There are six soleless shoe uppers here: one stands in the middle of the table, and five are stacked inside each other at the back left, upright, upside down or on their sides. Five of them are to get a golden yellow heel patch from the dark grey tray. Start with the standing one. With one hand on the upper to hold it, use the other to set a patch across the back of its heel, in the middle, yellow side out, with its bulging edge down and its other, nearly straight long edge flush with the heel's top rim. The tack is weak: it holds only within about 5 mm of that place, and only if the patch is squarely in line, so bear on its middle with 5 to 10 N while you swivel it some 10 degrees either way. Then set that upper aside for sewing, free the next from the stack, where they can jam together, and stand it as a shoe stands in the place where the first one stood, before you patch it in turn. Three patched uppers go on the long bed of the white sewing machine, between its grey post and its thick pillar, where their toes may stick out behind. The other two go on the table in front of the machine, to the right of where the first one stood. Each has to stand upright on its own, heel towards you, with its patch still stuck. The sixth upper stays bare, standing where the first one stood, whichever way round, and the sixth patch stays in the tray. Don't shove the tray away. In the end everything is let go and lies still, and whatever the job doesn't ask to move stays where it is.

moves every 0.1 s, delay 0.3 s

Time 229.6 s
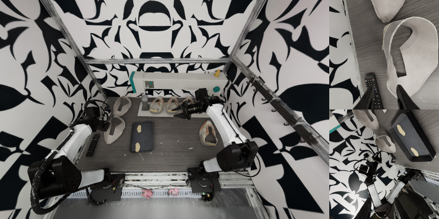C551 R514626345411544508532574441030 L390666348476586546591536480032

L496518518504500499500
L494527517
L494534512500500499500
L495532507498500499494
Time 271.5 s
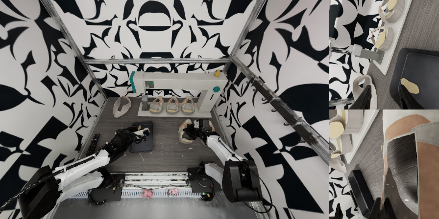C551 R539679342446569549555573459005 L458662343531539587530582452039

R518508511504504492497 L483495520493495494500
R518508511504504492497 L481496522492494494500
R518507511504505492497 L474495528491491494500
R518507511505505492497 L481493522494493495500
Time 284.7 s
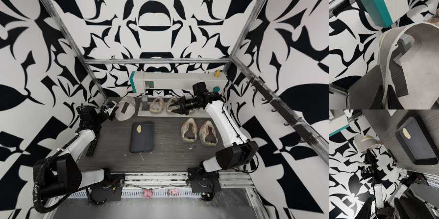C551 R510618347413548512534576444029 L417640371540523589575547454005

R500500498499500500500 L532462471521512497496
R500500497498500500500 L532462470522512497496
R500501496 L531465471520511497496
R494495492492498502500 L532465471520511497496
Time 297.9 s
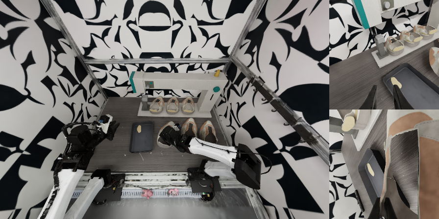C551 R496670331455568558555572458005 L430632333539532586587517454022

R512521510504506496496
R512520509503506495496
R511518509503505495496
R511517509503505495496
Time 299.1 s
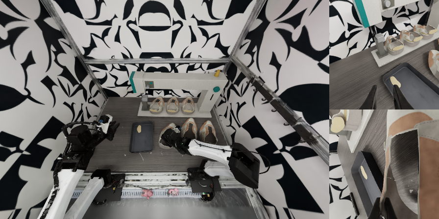C551 R499676331456568558556572458005 L430633333539532586588516454022

R509510507502505496496
R507505507503505497496
R505501505503504498496
R503500503502502499496
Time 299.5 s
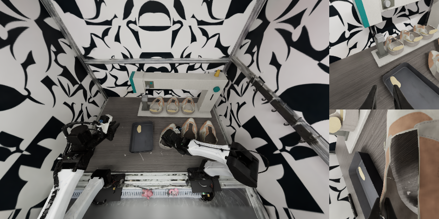C551 R499679331458569558557571458005 L430633333539532586588516454022

hold
hold
hold
hold
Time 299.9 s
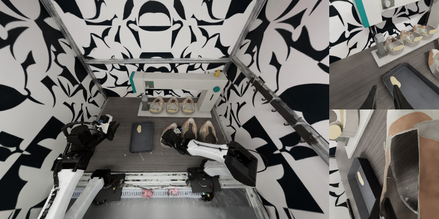C551 R501680333461568562557571458005 L430633333539532586588516454022

R500501499499500500518
R500501499499500500518
R501501499499500499514
R502502498
R506501497498501496500
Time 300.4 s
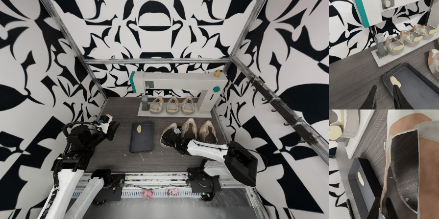C551 R501680333461568562557571458014 L430633333539532586588516454022

R510500496498503494500
R515496494498506490500
R519492492498509487500
R520487489499512485500
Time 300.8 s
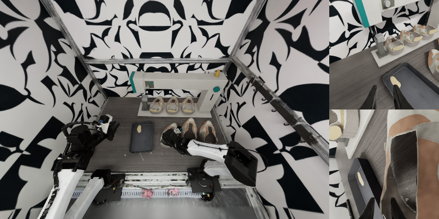C551 R502680333462568562557570458021 L430633333539532586588516454022

R521484489500513485500
R520479487503516486500
R520477486506518486500
R516471488505513491500
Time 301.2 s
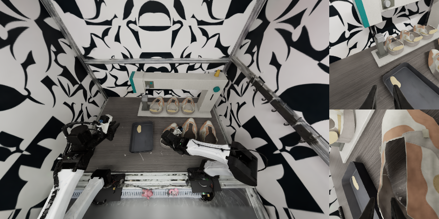C551 R504678331474572564562564453021 L430633333539532586588516454022

R515468492502509496500
R529474502501500499500
R539479509500492501500
R539488510500489500500
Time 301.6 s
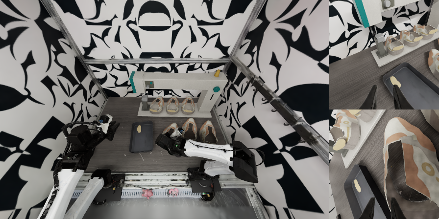C551 R505670327486571569562561450021 L430633333539532586588516454022

R536497507499484497506
R529502505498480495506
R527502503498479495500
R527498505499479496500
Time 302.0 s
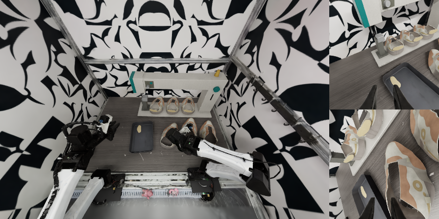C551 R517662331484568572559565452022 L430633333539532586588516454022

R525497504500477497500
R515499501500480498500
R514498501501479498500
R514497502501477499500
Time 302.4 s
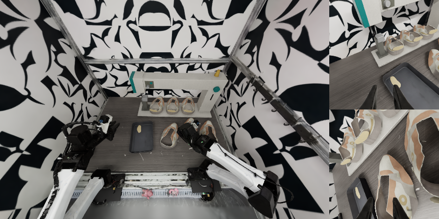C551 R531661335479568570566562458026 L430633333539532586588516454022

R526496506501479499505
R525494505502478499505
R508493500502478500500
R503489501503480500500
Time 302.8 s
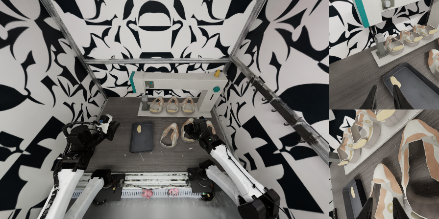C551 R542661339475569568571561465027 L430633333539532586588516454022

R502488502504483499500
R507487504504487499500
R507487504504490499500
R503488503503491500500
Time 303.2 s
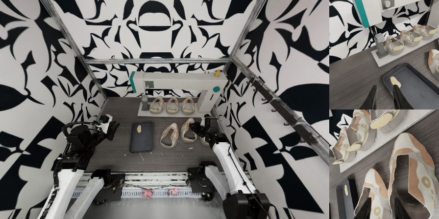C551 R552662341470570565577558473031 L430633333539532586588516454022

R501489502502492500500
R500490501502493501500
R500490501502494501500
R501490501502495501500
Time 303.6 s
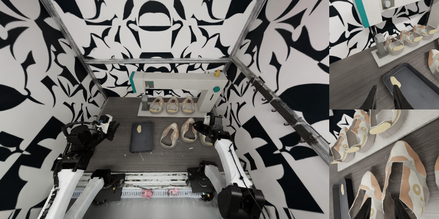C551 R557661343470570565580556477031 L430633333539532586588516454022

R500490502502495502500
R499489502502495502500
R497490501502495503500
R494489500502495503500
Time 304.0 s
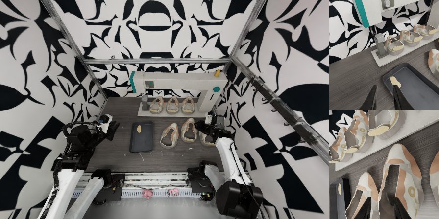C551 R559661344470570565582554479031 L430633333539532586588516454022

R493489499501496503500
R493490499501496504500
R493490499501497504500
R493491499501497504500
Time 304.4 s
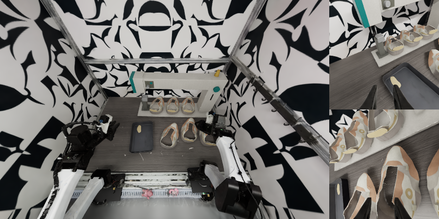C551 R561661345470570565582553480031 L430633333539532586588516454022

R494492499501497503500
R496494499
R498498499
hold
